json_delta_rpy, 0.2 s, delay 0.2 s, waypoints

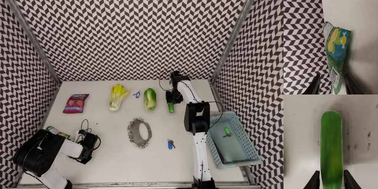R 523 -235 29, 15 12 -98, 1 -99 -12, 38. L 238 392 30, 37 89 -27, -10 -25 -96, 43. Camera -109 -48 883, 64 0 -77, -1 -100 -1

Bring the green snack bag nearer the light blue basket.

{"right": {"position": {"x": -6.5, "y": -4.9, "z": 79.2}, "rotation": {"roll": 0.1, "pitch": -1.5, "yaw": 0.1}, "grip": 0.42}, "left": {"position": {"x": -0.9, "y": 0.3, "z": -12.1}, "rotation": {"roll": -4.1, "pitch": 2.1, "yaw": -0.7}, "grip": 0.45}}
